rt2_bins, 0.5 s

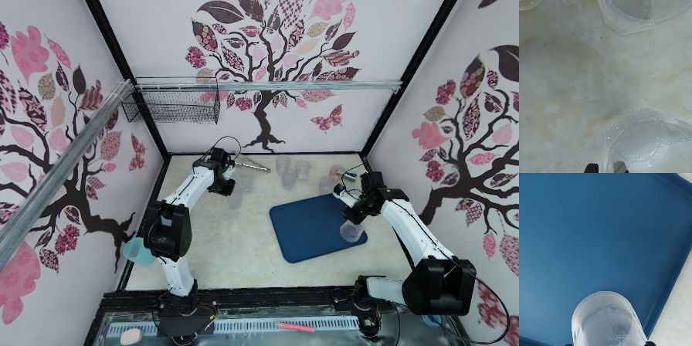R 276 -302 140, 33 8 -94, 61 -78 15, 37. L 398 189 131, 28 -15 -95, -36 -93 4, 8. Camera -132 69 878, 64 -2 -76, -3 -100 1

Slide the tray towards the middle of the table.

0 96 148 123 112 157 225 152 127 119 158 123 104 132 255
